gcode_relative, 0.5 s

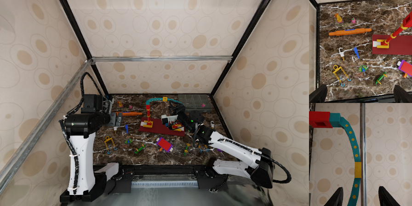R 303 -37 368, 85 53 2, -2 0 100, 48. L 211 288 382, 59 -8 -80, -13 -99 0, 91. Camera -126 71 897, 65 -2 -76, -2 -100 0

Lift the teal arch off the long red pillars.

T1 G91 G1 X25.8 Y16.2 Z18.5 A2.1 B-1.9 C-0.1 S47.4
